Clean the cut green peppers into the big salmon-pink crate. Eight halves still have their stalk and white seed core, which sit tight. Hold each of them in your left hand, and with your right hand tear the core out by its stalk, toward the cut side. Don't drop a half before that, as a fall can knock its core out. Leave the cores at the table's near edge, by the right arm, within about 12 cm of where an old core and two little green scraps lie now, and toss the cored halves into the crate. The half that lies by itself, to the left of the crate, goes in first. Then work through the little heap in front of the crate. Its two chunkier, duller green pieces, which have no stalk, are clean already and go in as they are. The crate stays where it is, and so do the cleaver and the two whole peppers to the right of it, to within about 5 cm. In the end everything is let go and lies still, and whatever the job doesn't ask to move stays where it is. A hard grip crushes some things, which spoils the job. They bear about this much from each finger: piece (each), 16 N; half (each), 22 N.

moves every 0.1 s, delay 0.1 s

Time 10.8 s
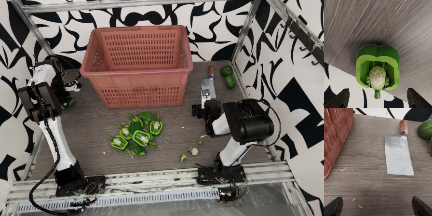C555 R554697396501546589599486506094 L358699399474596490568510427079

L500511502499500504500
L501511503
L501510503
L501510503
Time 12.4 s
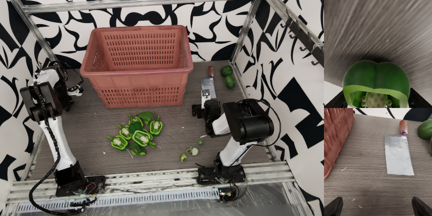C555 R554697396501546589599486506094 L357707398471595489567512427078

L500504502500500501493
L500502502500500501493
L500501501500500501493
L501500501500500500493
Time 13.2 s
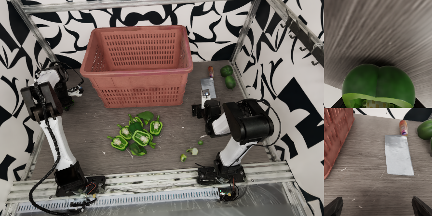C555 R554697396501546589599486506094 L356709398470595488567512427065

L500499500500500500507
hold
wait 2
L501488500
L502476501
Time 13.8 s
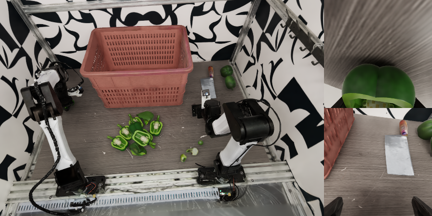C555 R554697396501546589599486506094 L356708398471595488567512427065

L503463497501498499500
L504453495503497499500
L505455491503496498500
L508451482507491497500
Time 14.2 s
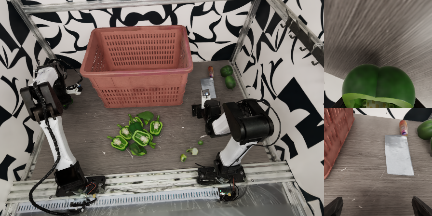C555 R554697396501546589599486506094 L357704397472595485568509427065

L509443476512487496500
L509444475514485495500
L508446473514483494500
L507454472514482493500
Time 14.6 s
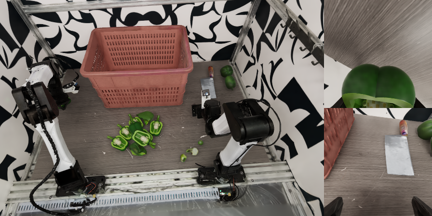C555 R554697396501546589599486506094 L360693390476596488574510434065

L509464471511483493500
L513464469511482492500
L514460470512481492500
L514462472511483492500
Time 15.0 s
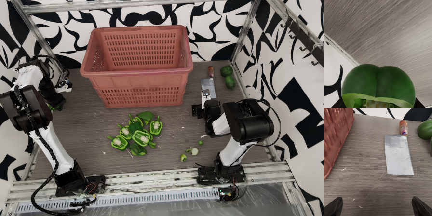C555 R554697396501546589599486506094 L363684380485599492586509449065

L517461471511482491500
L522463471511481490500
L522470475509483491500
L528470476509482490500
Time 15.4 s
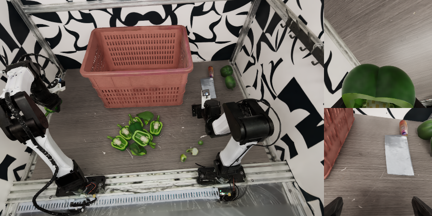C555 R554697396501546589599486506094 L367675371493600497593506465065

L532471477509481489500
L530476480508483490500
R500494488499497503460 L535475481508481488500
R500487476498494506460 L539476484508479487500
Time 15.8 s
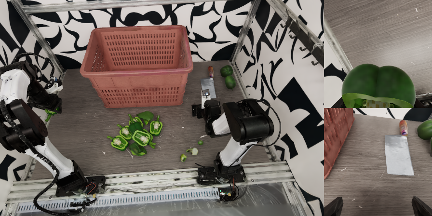C555 R554697395501546589599486506076 L374670365500600502598500480065

R500481465496492508476 L542480486507478486500
R497480461495489510500 L542481488507479486500
R494488457491487511500 L542483491507481487500
R492506465488488508500 L531486495506486490500
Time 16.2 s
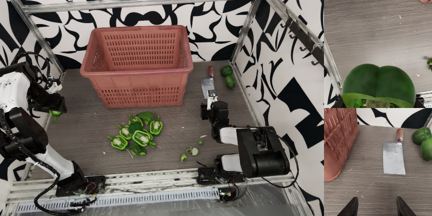C555 R557684386493541591599493510052 L384666361510599507600490499065

R486510463485487509500 L532487496505486490500
R481509461484485510500 L536488497505485489500
R482500457485485512500 L540488495505484488500
R476486460488484513500 L546486497506483487500
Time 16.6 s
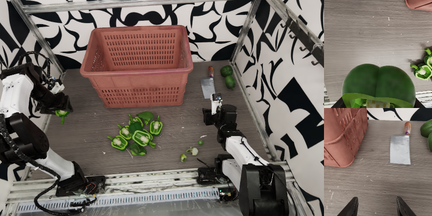C555 R556682376482547587598502519052 L393665360516598508598483512065

R468484462487482514500 L548486499506482486500
R466487466486482514500 L546487500506482486500
R462485469487483514500 L546489501505482486500
R459484473487484514500 L546489502505481486500
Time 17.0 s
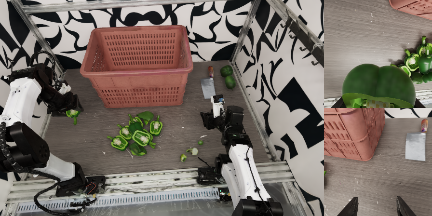C555 R550677368468550580594512530052 L405664359523597512594475524065

R457480476489485514500 L546489503505482486500
R454477481490487514500 L546488503505482485500
R454476485490489513500 L545487504504482484500
R454475489490490513500 L546487504504481484500
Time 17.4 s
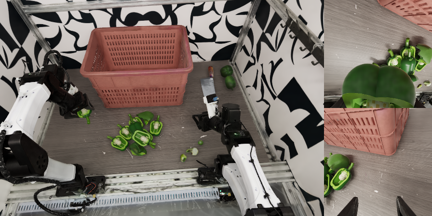C555 R535672360448553567585527545052 L419663358530594516586466539065

R472482495492496509500 L534488505504486487500
R474483498492497508500 L534488504504486486500
R470480498493496509500 L536487505504485486500
R460473497493493510500 L543488504503485484500
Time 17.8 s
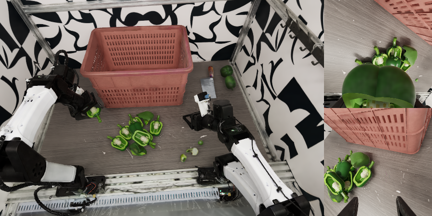C555 R526669358440555558580536548052 L428663359535592519578460549065

R471476499496496509500 L535486504504489486500
R471473502497497509500 L534485505504488485500
R468471502497496510500 L536485505504486485500
R458467500497493511500 L543485504503486484500
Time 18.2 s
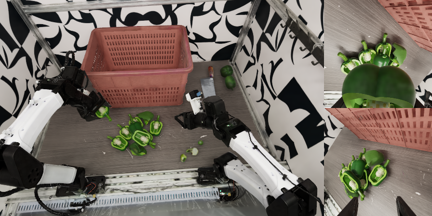C555 R515665355432556547573546550052 L439663359541589522566454559065

R468471502499495509500 L534485504504489486500
R468470502498496510500 L533484507504488485500
R465468501497495511500 L536484507503487484500
R459466500497493511500 L541483505503487483500
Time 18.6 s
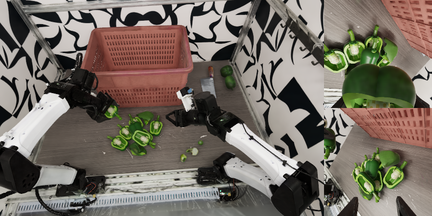C555 R506662354426555540567553552052 L447663359545586525557451566065

R467470501498494510500 L534482505504490485500
R472471500499495510500 L527482507504490486500
R475472498499495510500 L524481508505490487500
R473470497499494510500 L524482506505492488500
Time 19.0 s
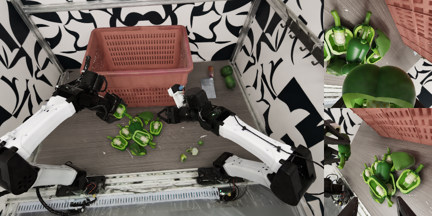C555 R497659353422553533562559551052 L457663359550582527545448573065

R475472498499494509500 L523482505505494489500
R478475498499494508500 L518482506505494489500
R481477497500495507500 L516483507506495490500
R482477496500495507500 L515484506506496491500
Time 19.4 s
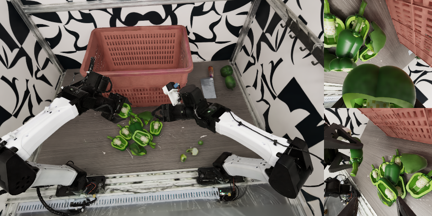C555 R492656353420552529559563551052 L462662359553580529539447576065

R483477497501495507500 L515484505506497491500
R484477498501495507500 L515483505506497491500
R484478498501495507500 L514484505506497492500
R486479497501495507500 L512484505506498492500
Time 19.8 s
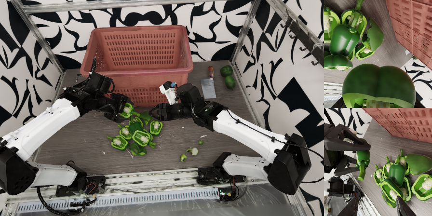C555 R489655352418551527557564551052 L464662359554579530535446577065

R488480497501496506500 L509485505506499493500
R491481498502496506500 L507486505506500494500
R491481498502497505500 L507486504506500494500
R492482498502497505500 L507486504506500494500
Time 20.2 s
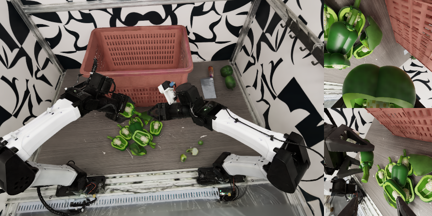C555 R488654352417550526555566551052 L465661359554578531533446578065

R492482498502497505500 L507486504506500494500
R494485499502497504500 L506486503506501495500
R496491499501498503500 L505487502505501496500
R498497499 L503491501504501497500
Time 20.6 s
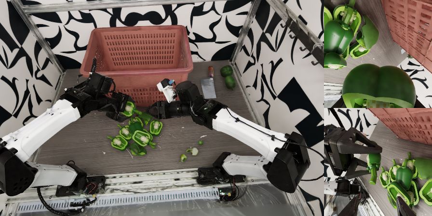C555 R486650352415546525552567554052 L466659360556575535531442576065

L502495500
hold
hold
hold
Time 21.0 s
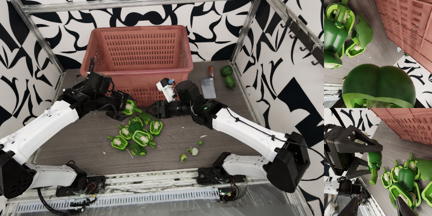C555 R486649352414546524551567554052 L467658361558573536530440574065

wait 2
R492503501500499499500
R484505502501498499500
R478507503502497498500
R478504506503498499500
R481500509504501500500
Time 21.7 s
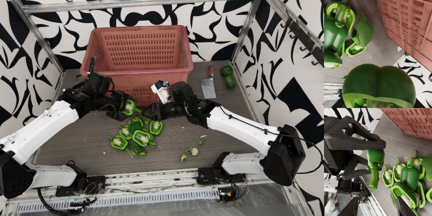C555 R481653350414548519550567555052 L467658361558573536530440574065

R484499510504502501500
R491497509504503501500
R492498510503503501500
R493498510503503501500
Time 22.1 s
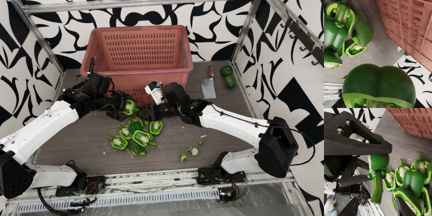C555 R476654351414548518549567556052 L467658361558573536530440574065

R491499509503503501500
R494499508502503500500
R495498507502503500500
R495498508502503500500
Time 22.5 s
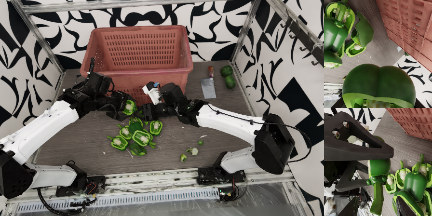C555 R473656352414548518549566557052 L467658361558573536530440574065

R493499508502503501500
R493500508502503500500
R496499507502503500500
R498496507503503500500
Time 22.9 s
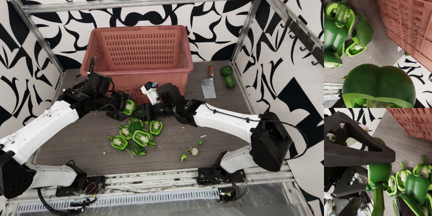C555 R471657352414548518549566556052 L467658361558573536530440574065

R500495507503503501500
R500496506502503501500
R500496505502503500500
R501498505502503500500
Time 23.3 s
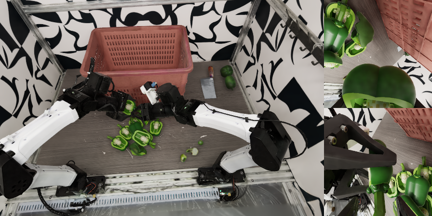C555 R471656353414547520549566557052 L467658361558573536530440574065

R501498504
R501498503
R501498502
R500498501
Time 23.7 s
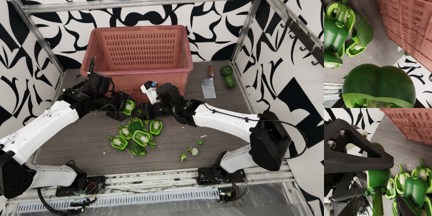C555 R471656354414547522550565557052 L467658361558573536530440574065

hold
hold
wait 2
R500499500500499500460
R500499500500499500460
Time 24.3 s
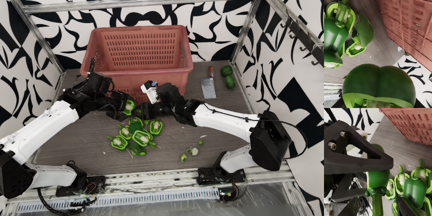C555 R471656354414547522550565557034 L467658361558573536530440574065

R500500499500499500466
R501501499499499500486
R501501499500499500487
R500501499500499500487
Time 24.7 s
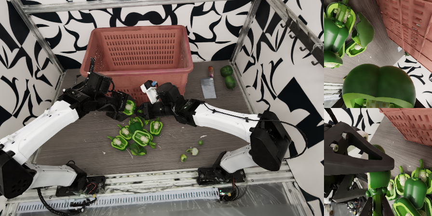C555 R471655354414546522550565557013 L467658361558573536530440574065

R500501498500499500488
R500499497494496506490
R499497495489493512490
R498495492484490517490
R496494490482488520490
R495492489480487521490
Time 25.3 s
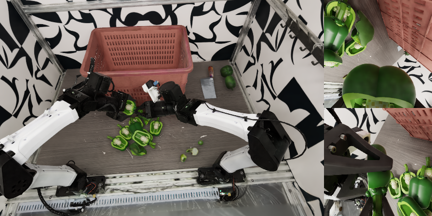C555 R471655354410541515542574552013 L467658360558573535530440575065

R494490487480485522490
R494488486480484522490
R494486485481483522490
R496487486487486516490
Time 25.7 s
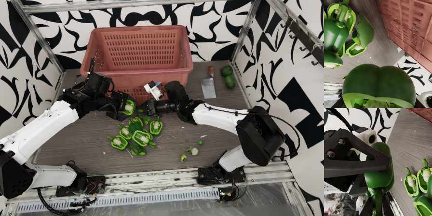C555 R470654353403526499523590538013 L467658361557574536530441575065

R499492489492491510490
R502496493496495505490
R503503495497497502490
R503508497496499500490
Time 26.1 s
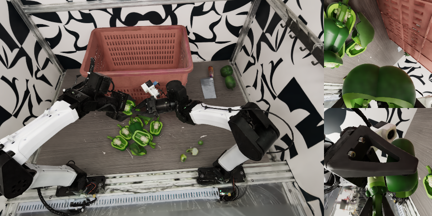C555 R468649350402513488508594533013 L467658360558574536530440574065

R503510499496500499490
R502510500497501498490
R501507501
R501504501
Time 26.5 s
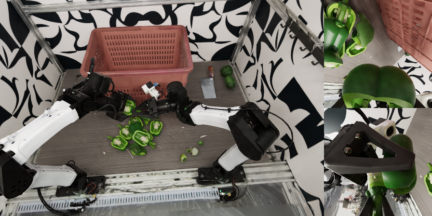C555 R469650350402513486508595531013 L467658360558573536530440574065

R501503501
R500503501
R500502501
hold
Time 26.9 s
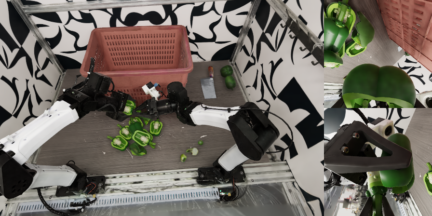C555 R469651350402513487509595531013 L467658360558573536530440574065

hold
hold
hold
hold
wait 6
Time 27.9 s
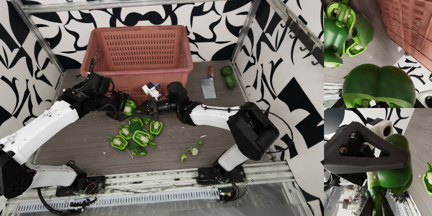C555 R469651350402514487509595531013 L467658360558573535530440574065

R511499493506499497490
R521498487511499494490
R534497480517499492490
R540495476522498490490
R538509480522499485490 L497487505503500502500
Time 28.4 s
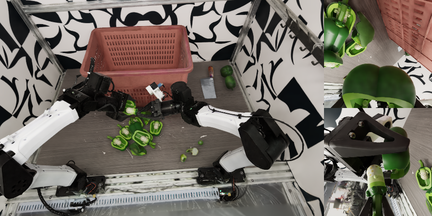C555 R476650347403520489514590541013 L467658360558573535530440574065

R533525485519500481490 L495473510507501505500
R527534490514501479490 L492460514511501508500
R523533494511501480490 L489453518513501510500
R521528495511501483490 L485457516512501512500
